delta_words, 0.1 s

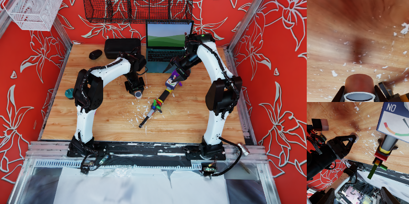R 84 661 486, -69 71 -17, 68 54 -49, 62. L -83 812 473, 15 98 -16, 95 -10 28, 40. Camera 869, 1 89 46, 100 -1 0

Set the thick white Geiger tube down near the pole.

R right 0 tipaway 0 open 1 L left 18 down 9 near 18 tipnear 5 ccw 1 tipleft 4 close 4
